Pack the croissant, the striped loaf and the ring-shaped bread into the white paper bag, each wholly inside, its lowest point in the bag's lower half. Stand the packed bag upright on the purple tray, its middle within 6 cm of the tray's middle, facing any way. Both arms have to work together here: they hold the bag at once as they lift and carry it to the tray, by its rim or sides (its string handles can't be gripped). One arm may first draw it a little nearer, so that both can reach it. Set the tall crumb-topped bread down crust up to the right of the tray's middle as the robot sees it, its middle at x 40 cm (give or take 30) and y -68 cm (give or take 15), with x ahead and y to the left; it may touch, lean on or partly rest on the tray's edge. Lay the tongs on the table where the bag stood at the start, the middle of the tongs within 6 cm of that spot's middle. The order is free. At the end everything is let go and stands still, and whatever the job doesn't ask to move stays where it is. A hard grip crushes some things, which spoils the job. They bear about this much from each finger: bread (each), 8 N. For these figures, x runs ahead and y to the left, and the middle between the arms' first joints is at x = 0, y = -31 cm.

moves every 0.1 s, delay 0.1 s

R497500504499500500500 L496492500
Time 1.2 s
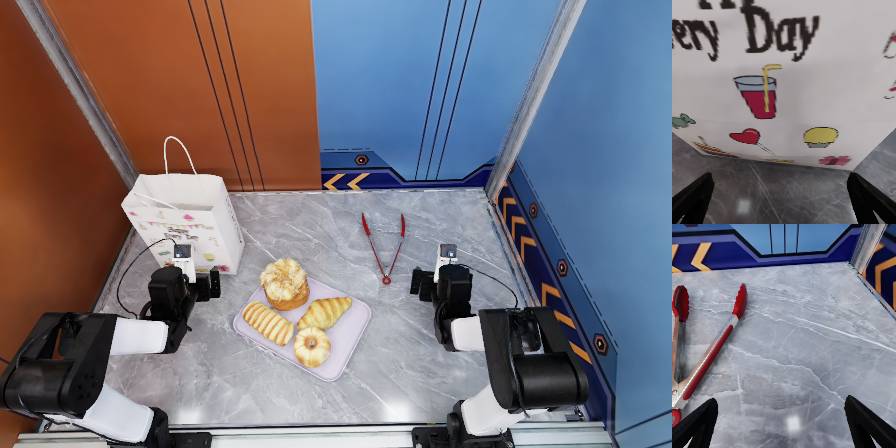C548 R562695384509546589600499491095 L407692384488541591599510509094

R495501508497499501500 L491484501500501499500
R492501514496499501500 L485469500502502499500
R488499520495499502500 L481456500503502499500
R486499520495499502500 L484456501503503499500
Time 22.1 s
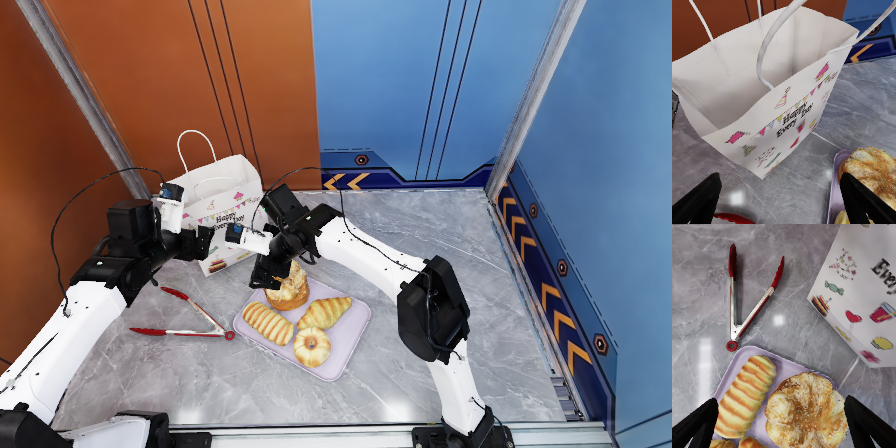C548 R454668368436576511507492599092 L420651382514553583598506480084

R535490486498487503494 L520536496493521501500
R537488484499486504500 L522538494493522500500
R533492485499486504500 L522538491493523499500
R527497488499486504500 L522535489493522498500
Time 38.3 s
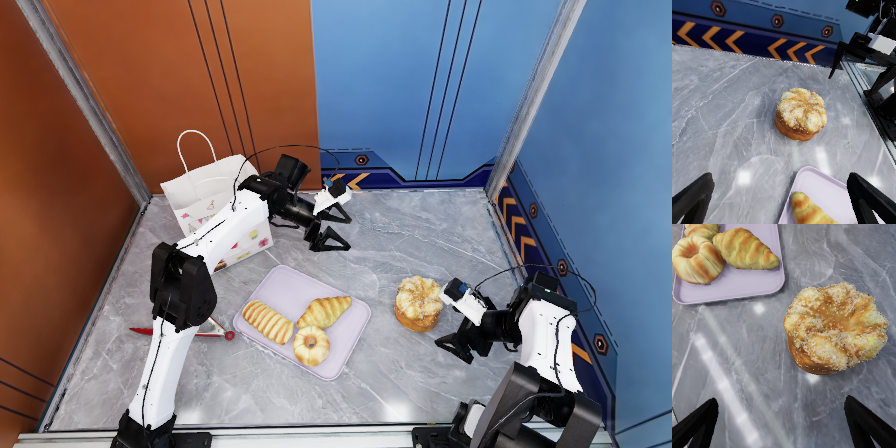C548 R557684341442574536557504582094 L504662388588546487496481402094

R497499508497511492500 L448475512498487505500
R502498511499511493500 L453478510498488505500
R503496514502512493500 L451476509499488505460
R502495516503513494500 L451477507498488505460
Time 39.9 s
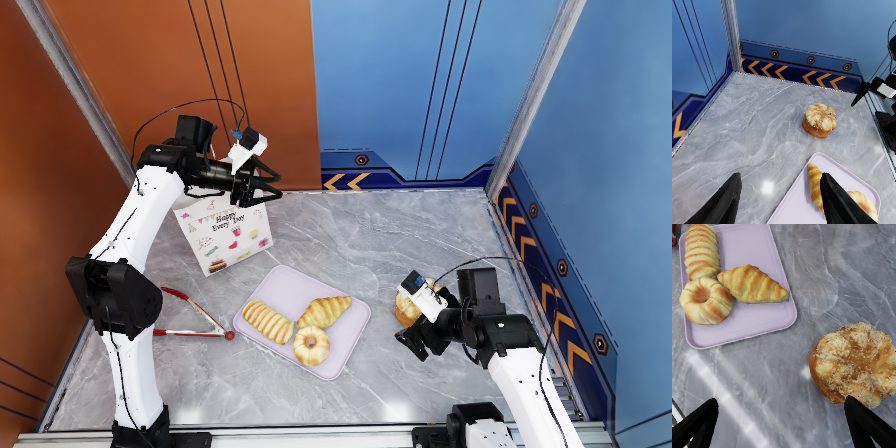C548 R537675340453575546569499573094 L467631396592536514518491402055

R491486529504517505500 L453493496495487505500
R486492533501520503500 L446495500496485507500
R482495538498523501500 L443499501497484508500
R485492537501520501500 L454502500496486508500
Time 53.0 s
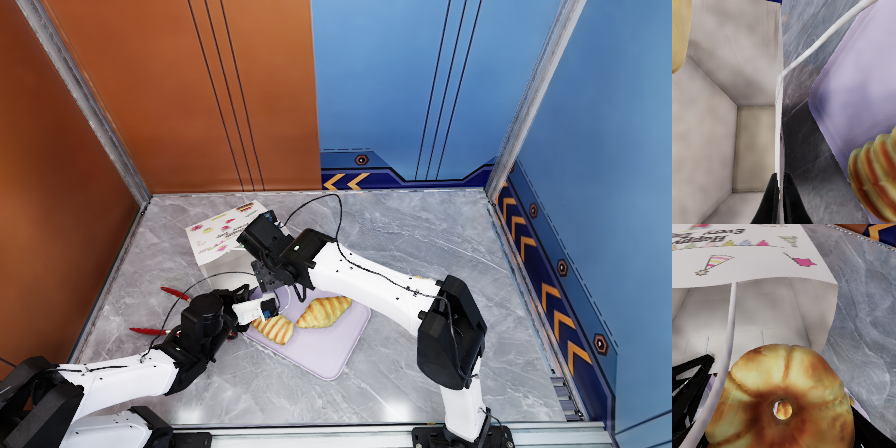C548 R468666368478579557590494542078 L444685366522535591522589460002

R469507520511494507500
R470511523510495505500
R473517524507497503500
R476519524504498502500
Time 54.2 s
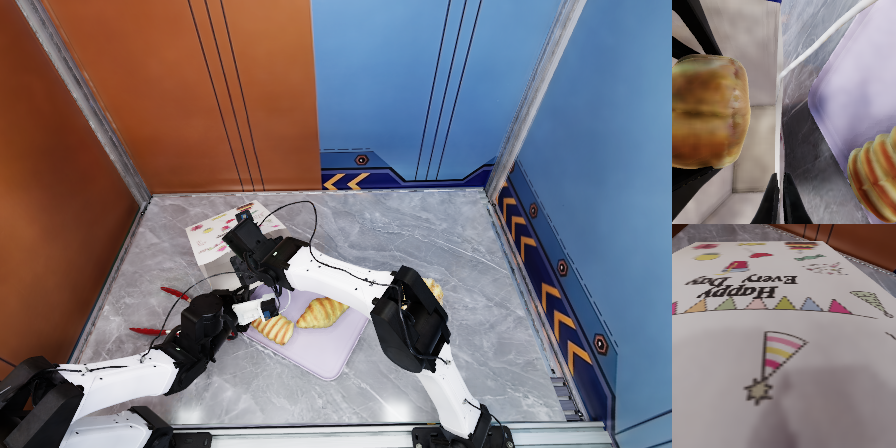C548 R452675380469571563587495549078 L444685366522536591522589460002

R495501508502500502516
R495501508502500502516
R496501508502500502509
R497502506
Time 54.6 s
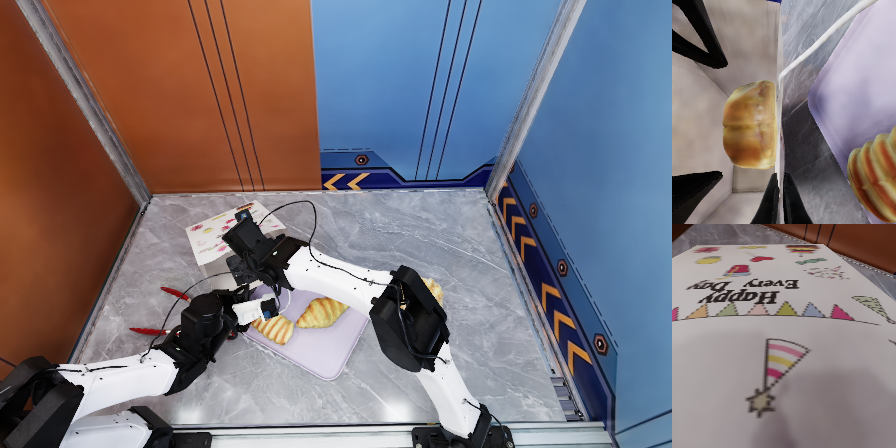C548 R451675381468570564587496549094 L444685366522536591522589460002

R498502504
R499501501
R501498497
R504495493
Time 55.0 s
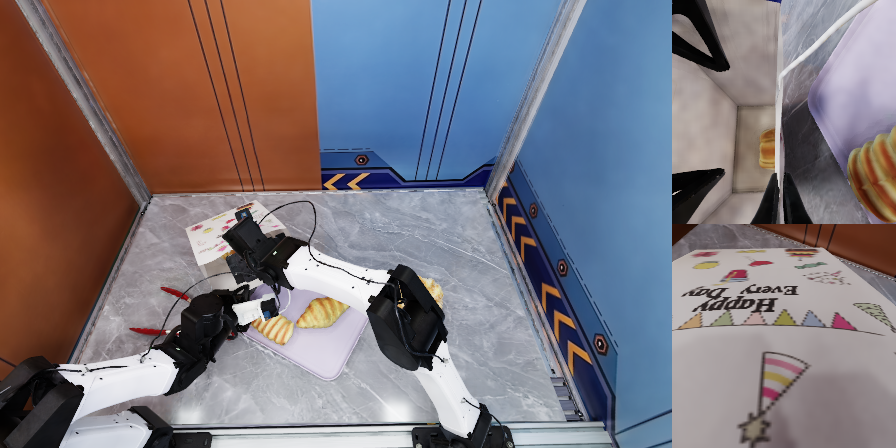C548 R450676382467569564587496548094 L444685366522536591522589460002

R509491487
R514487481
R517483478
R517475479
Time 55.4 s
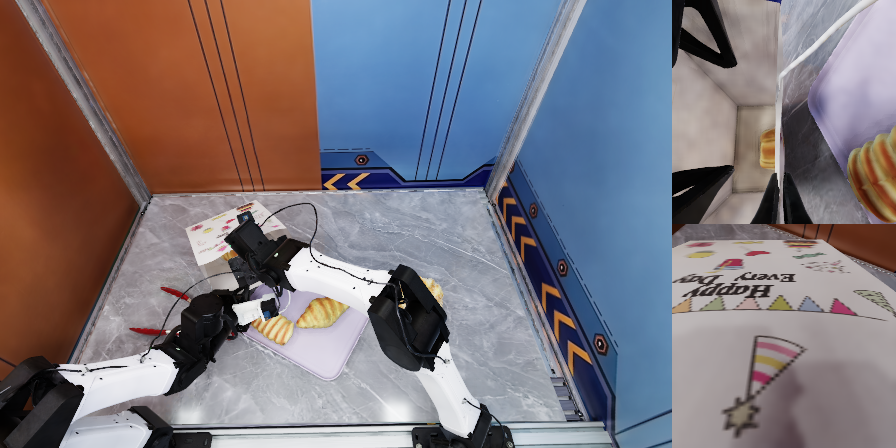C548 R452677381469570564587495549094 L444685366522536591522589460002

R517470478
R518473474
R523474468 L500498501
R528473464 L500497502499500499499
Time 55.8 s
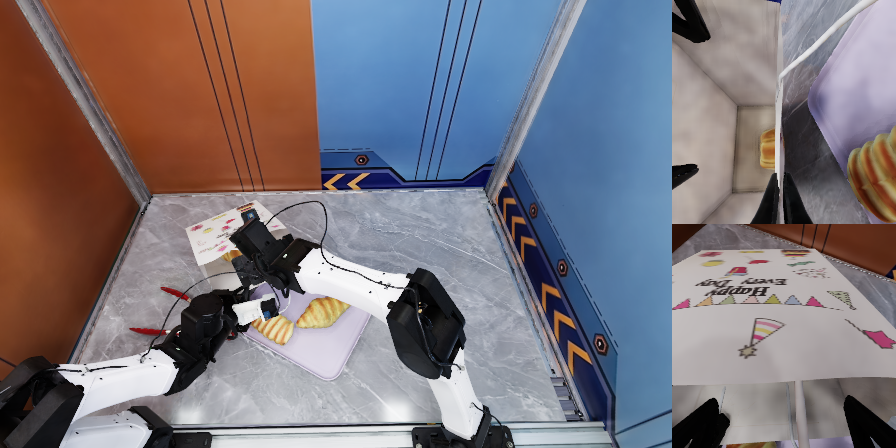C548 R456670377466569564587496549094 L444685366522536591522589460002

R529469470 L499491505497499497499
R527464477499501499500 L498486509496499495499
R524460490 L495480511494498492499
R521458498498500497500 L494477512493498491499
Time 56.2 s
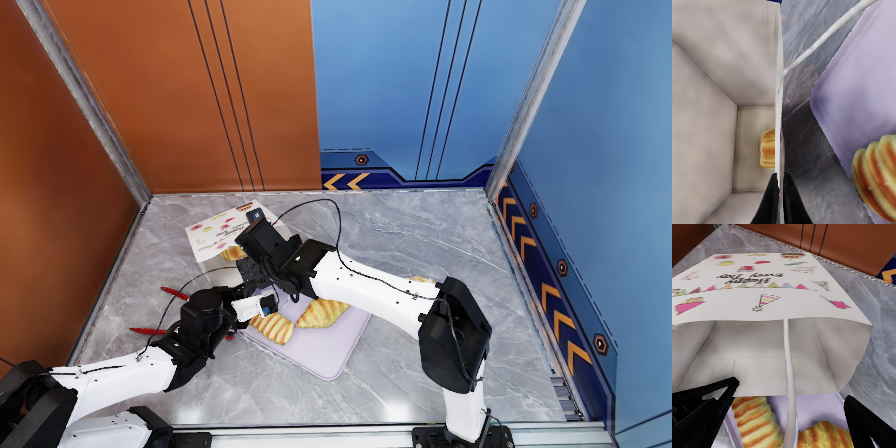C548 R461662370465569564586497550094 L444683368522538590524587458002

R516458501498498498500 L496479510494499492499
R519459505498497498500 L496479510494499493499
R521468505496496495500 L496479510494499493499
R520472503495495494500 L495478511494499492499
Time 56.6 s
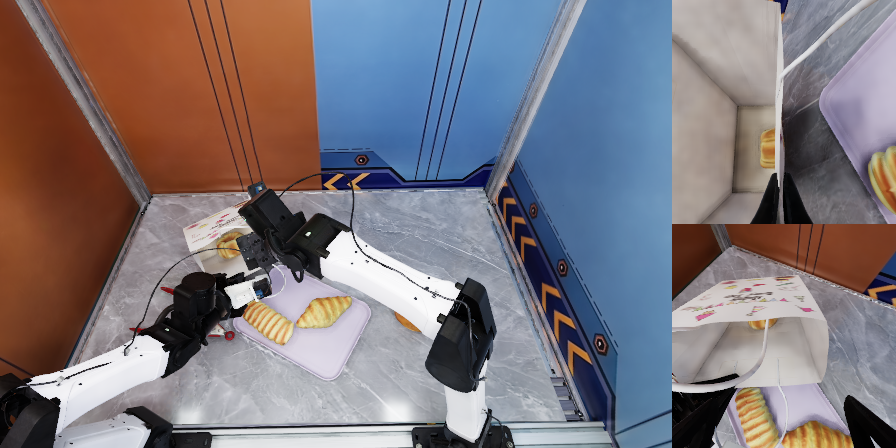C548 R464645373463566565586499551094 L442678371523542588532582452002

R520475502495494494500 L493475513493499491499
R522482499494493493500 L492472515493498490499
R519499494494493493500 L490470518492498489499
R514513490495493494500 L491469519491498489499
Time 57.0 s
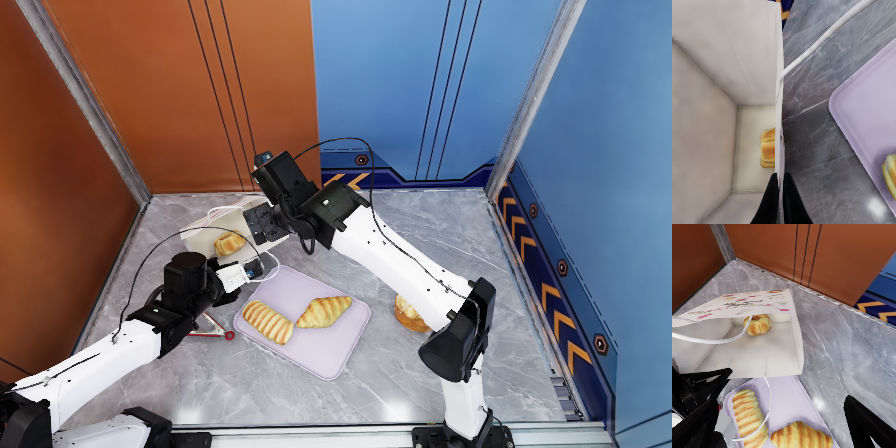C548 R468633378460566564584499554094 L438672375523548585541575447002

R508531484495493494500 L493471520492499489499
R505534480497494497500 L494472519493499489499
R505525480501495501479 L496477515495500491499
R503515481504496504479 L498480512497501493499
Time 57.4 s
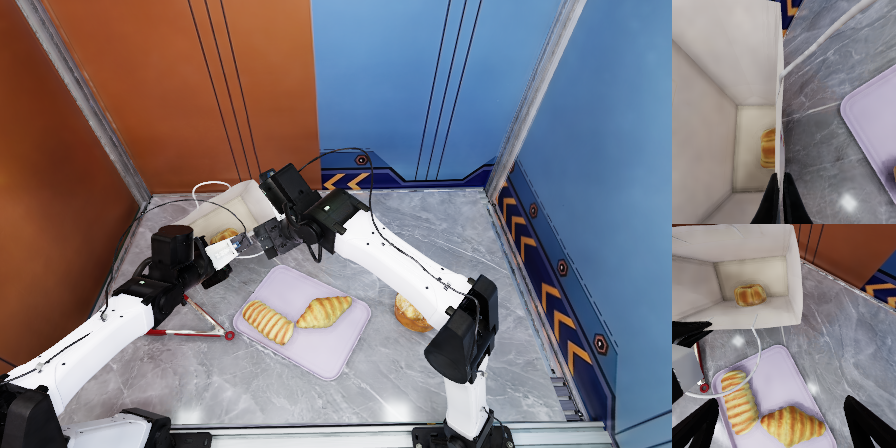C548 R471646375464574557581495558089 L434665380524554581550564442002

R505513481505496506489 L501485507499502495499
R504516479505495507500 L503488505501502496499
R505522477505495506500 L504489504502502497499
R502513482504496506500 L504490504502502497499
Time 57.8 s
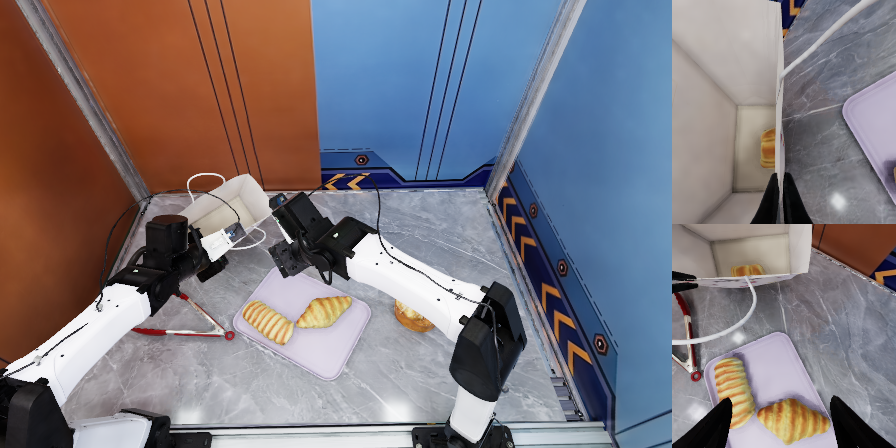C548 R475657370462573556580495560074 L433663382525556579553560441002

R501513482504496506500 L504490504502502497499
R503514481505496506500 L504490504502502497499
R508523476504495505500 L505490504502502497499
R505514480503496504500 L505491503502503498499
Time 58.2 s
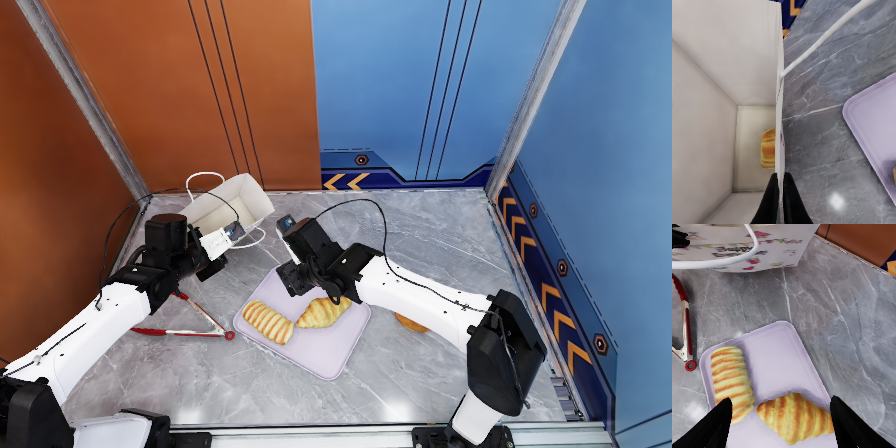C548 R477667366459572556578496563074 L433663382526556579554560440002

R496509486503495504500 L505492503503503499499
R489507489502494504500 L503493503503502499499
R481517486500491502500 L502495503503501500499
R476528484498488500500 L502495503503501500499
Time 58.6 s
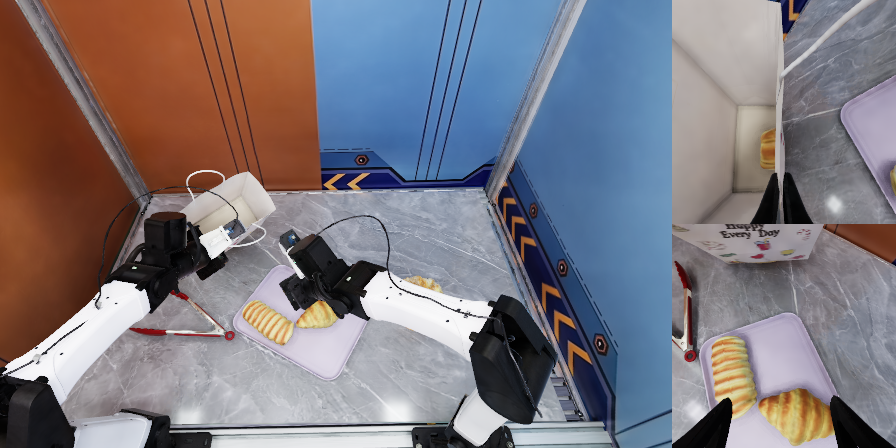C548 R477672363455570555575497566074 L434662382528556578554558439002

R470537485496487499500 L501495503
R479534487496490498500 L500496503
R480533485496490498500 L499496503
R481527484497490499500 L498496502
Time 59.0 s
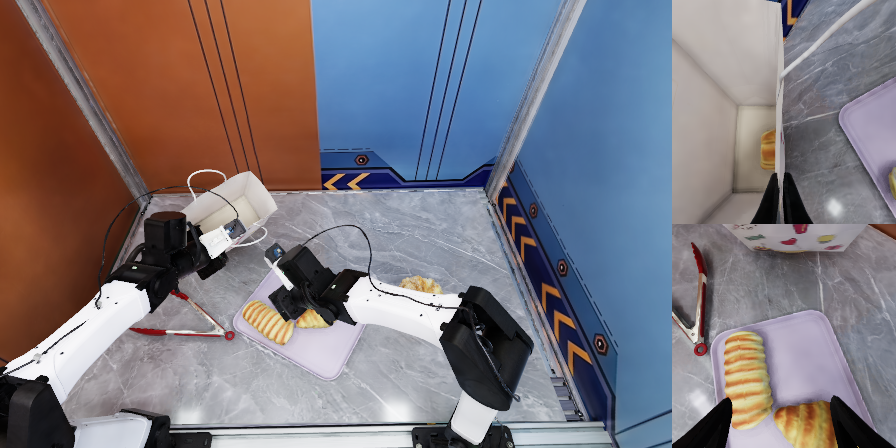C548 R469681360451572549569498573074 L435662382530555578554558439002

R480527484497489499500 L498497502
R482528484497490498500 L498497502
R486523486497492498500 L497497502
R488517487498493499500 L497498501
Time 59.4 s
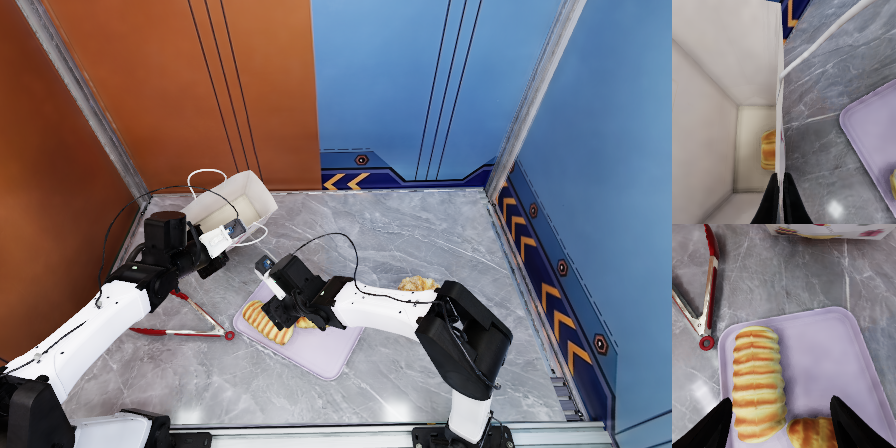C548 R463689358449574543562498578074 L435661383530554579554558439002

R490512488498494500500 L497499501
R491509490499495501500 L498499500
R492508490499495500500
R493509490499495500500
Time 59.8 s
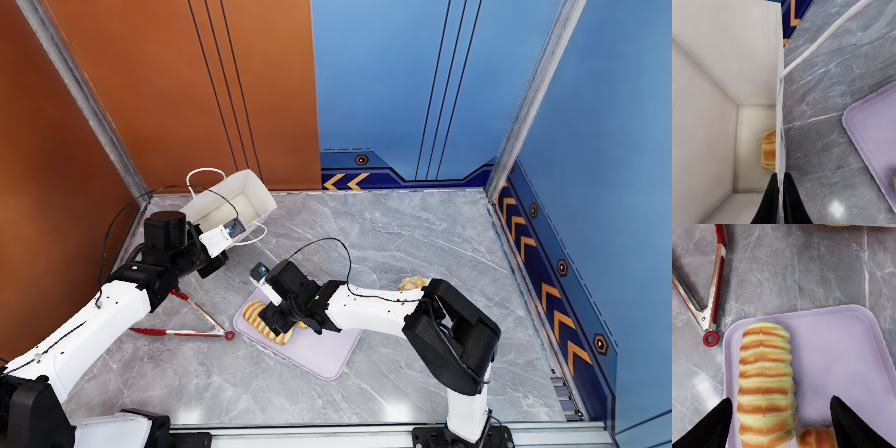C548 R461693357447575540559499581074 L434661383529554579554559440002

R494510489498495499500
R494510489498496499500
R495508490498497500500
R496504491499497500500
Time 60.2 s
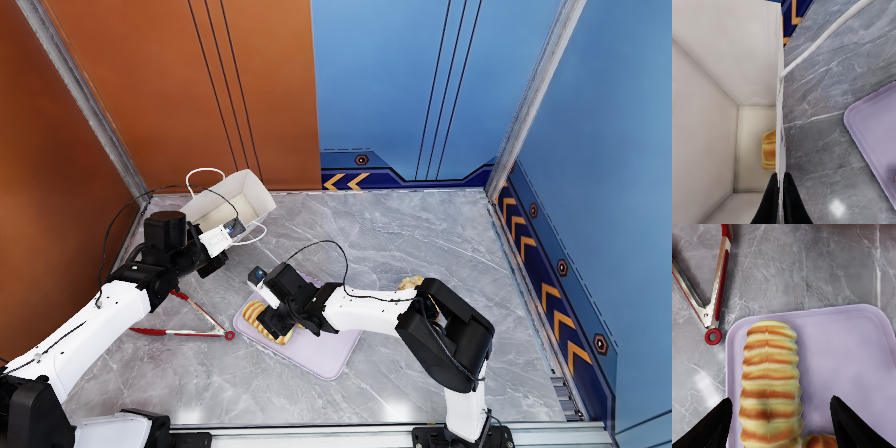C548 R459695356447576538557499582074 L434661383528554579554559441002

R497501493
R498501493
R499501493
R499501493
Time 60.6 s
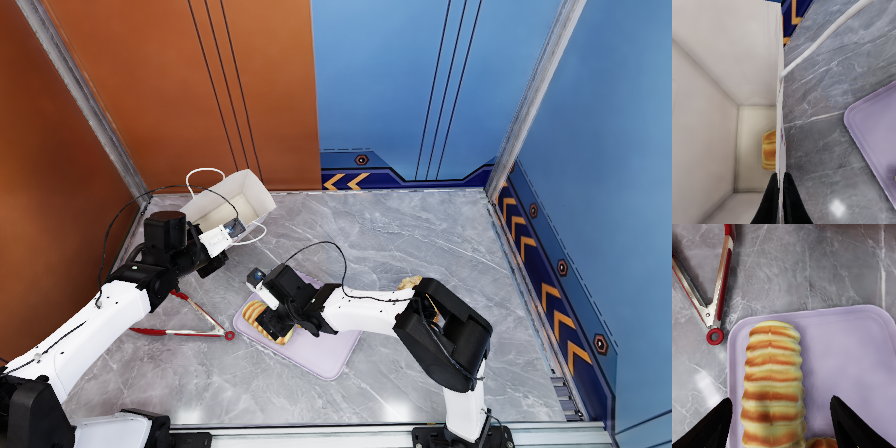C548 R459696355446575537556499583074 L434661383528554579554560441002

R499502493
R500502495
R501502497
R502501498
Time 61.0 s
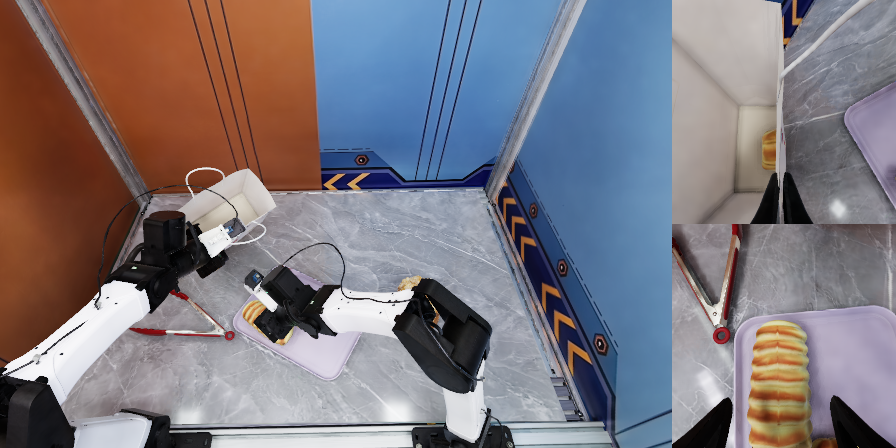C548 R458696354445575536555500584074 L434660383528554580554560441002

R503502499
R503502499
R503501499
hold
hold
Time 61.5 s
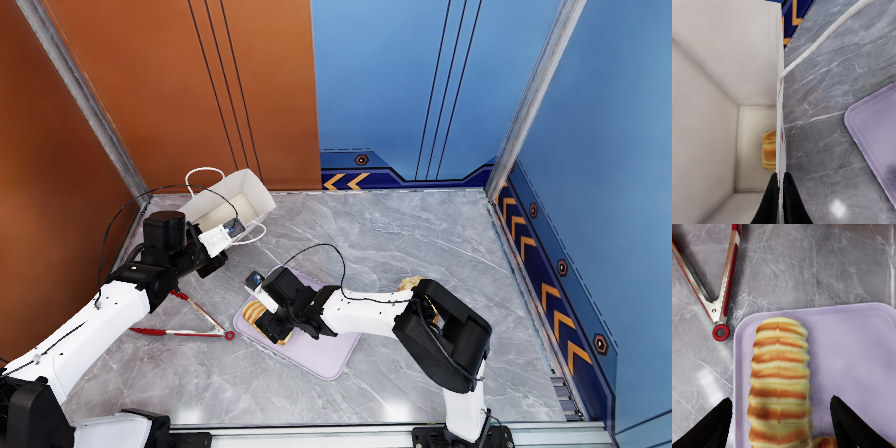C548 R458696354446576536555500584074 L434660383528554580554560441002

hold
hold
hold
hold
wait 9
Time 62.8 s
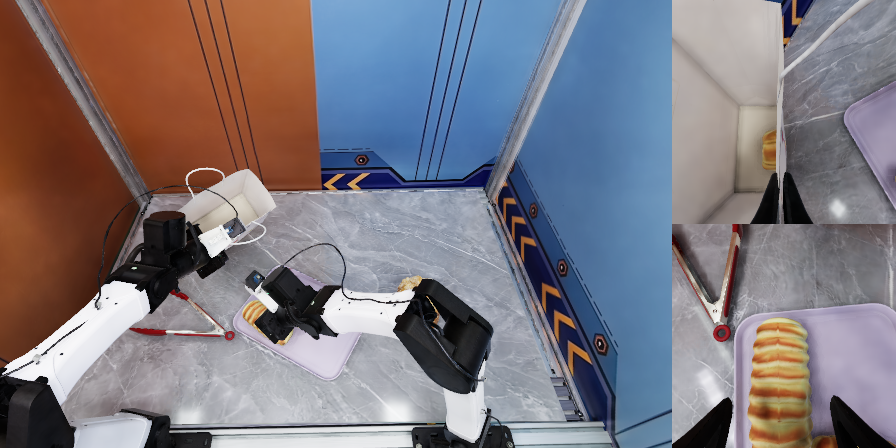C548 R458696354445576536555500584074 L434661383528554580554560441002

hold
R499505500
R497509501500499500500
R495516502500498500500
R493523503500497500500
R491529504
R492536504
R493536503
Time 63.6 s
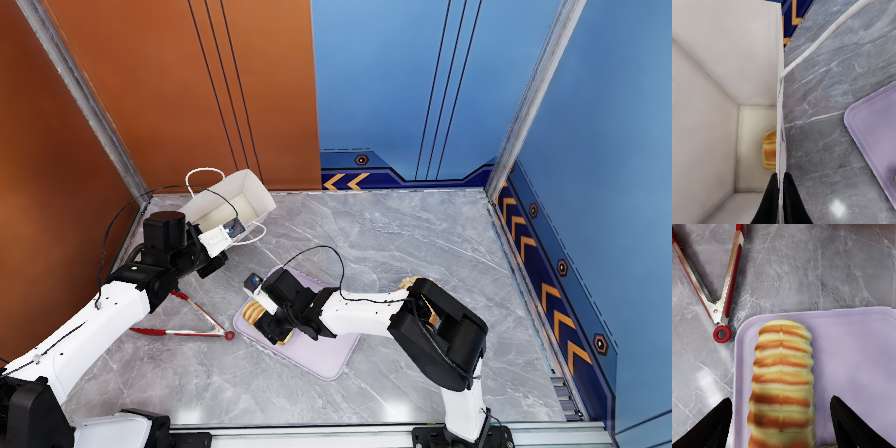C548 R457699354444575535553500585074 L434661383528554580554560441002

R493533503
R493526504
R494522504
R495517503
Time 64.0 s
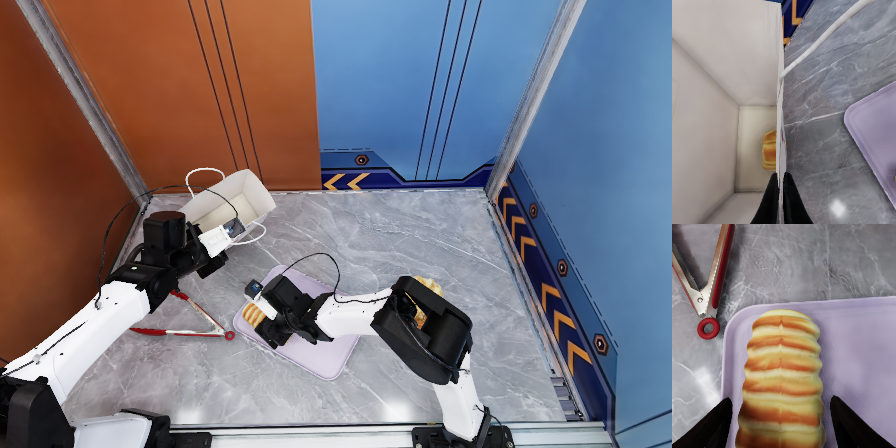C548 R456706354445576534552500585074 L434661383528554580554560441002

R496515502
R497514501499499500484
R498515501499499500484
R499515500499499499491
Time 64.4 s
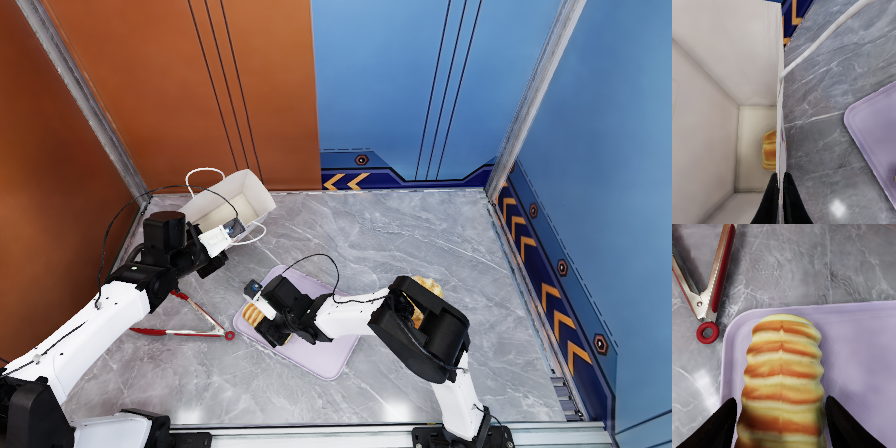C548 R455706355443575535552500586063 L434661383528554580554560441002

R499516500
R500514499
R501512499
R502505498
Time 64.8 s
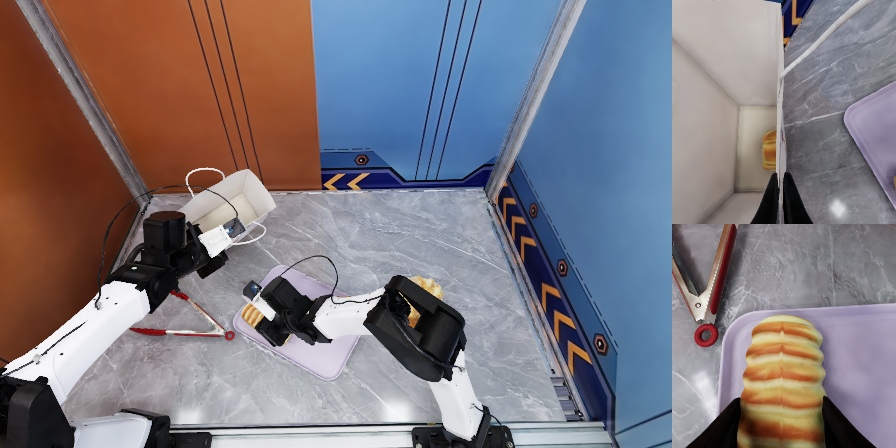C548 R454708355442574535551500586058 L434661383528554580554560441002

R503499498
R503486497
R503474496
R503460491499501499500 L500501500
